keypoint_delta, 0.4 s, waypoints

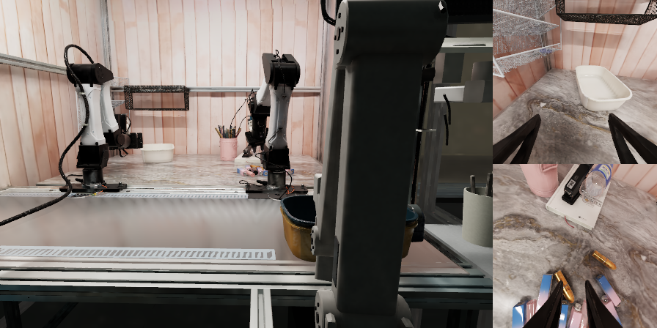R 51 187 1322, 0 77 64, 96 -18 22, 33. L -529 161 1366, -14 16 98, 99 -5 15, 94. Camera 278, 0 19 98, 100 0 0

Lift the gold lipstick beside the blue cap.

R492494527501538417484544440
